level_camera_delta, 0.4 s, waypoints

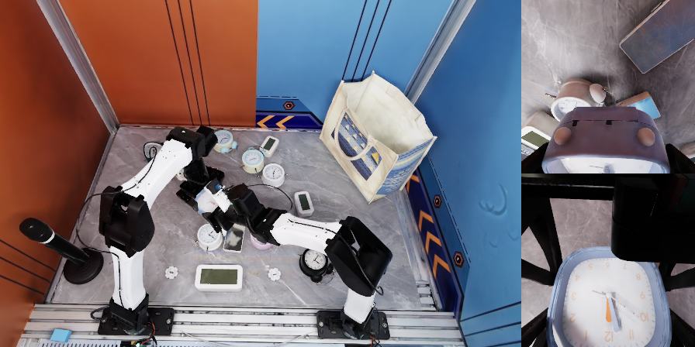R -115 826 450, -68 53 51, 59 -1 80, 88. L -146 820 474, 13 98 -12, 61 1 79, 93. Camera 964, 2 82 57, 100 -3 0

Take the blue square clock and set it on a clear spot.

R501497501500502502459 L497501501500500501501
